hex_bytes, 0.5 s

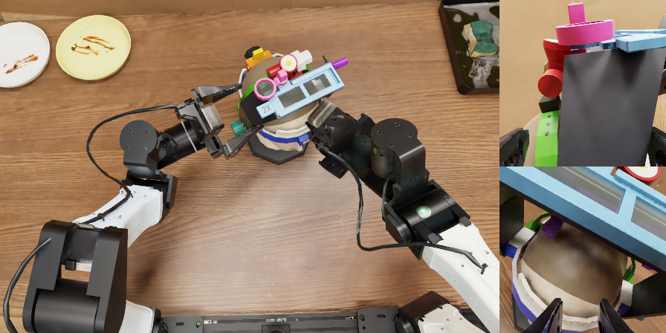R 97 649 305, -54 39 75, 64 -38 66, 24. L -25 644 327, 90 -10 43, 45 22 -87, 76. Camera 888, -3 94 33, 100 3 0

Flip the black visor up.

9427078D86FCA33A52C03800800800800800800300
